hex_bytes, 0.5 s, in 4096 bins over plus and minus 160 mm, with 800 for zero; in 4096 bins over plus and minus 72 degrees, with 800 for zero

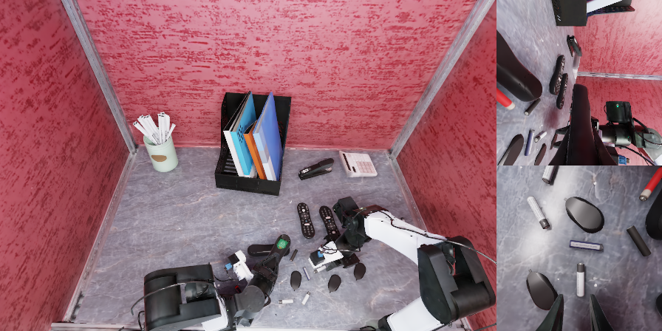R 260 859 326, -35 92 -16, -41 1 91, 26. L 91 799 316, 52 12 85, 5 -99 11, 20. Camera 910, 1 76 65, 100 -1 0

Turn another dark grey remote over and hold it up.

7FC7FC800800800800BBF80480B7FF7FF8057FFFFF
